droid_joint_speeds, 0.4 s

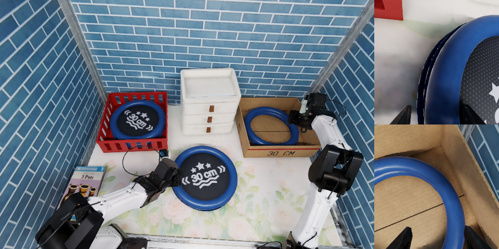R joints -14 132 118 -39 3 2, 575 -457 133, 57 -17 -80, -29 -96 -1, 57. L joints -35 77 31 -2 -9 -39, 284 132 72, 62 -25 -75, -1 -95 31, 55. Camera -76 72 885, 62 1 -79, 5 -100 3

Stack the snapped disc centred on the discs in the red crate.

[0.00, 0.00, 0.00, 0.00, 0.00, 0.00, 0.34, -0.01, 0.02, 0.01, -0.04, -0.02, -0.01, 1.00]
